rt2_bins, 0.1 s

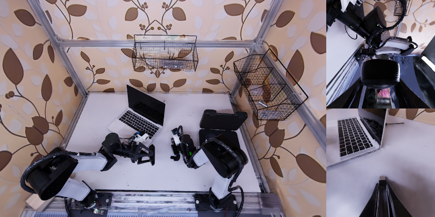R 327 -109 17, 72 42 -55, 51 -86 1, 13. L 154 7 191, -21 -98 -1, 2 -2 100, 57. Camera -130 -58 888, 63 2 -77, 1 -100 -1

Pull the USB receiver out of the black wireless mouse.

0 128 129 128 128 128 128 239 128 128 128 128 128 128 210
